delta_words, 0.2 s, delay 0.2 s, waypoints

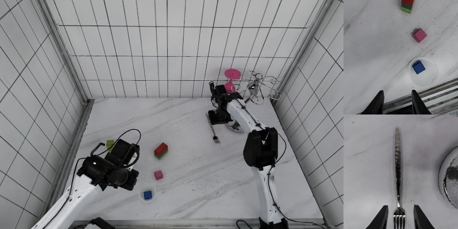R 234 826 655, -4 96 27, 99 0 14, 37. L -155 730 310, 11 94 31, 94 0 -35, 36. Camera 897, 1 76 65, 100 -1 0

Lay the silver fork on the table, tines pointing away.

R left 2 down 13 near 24 tipnear 8 ccw 2 tipright 2 close 1 L up 5 away 4 tipaway 2 cw 1 tipright 1 open 1
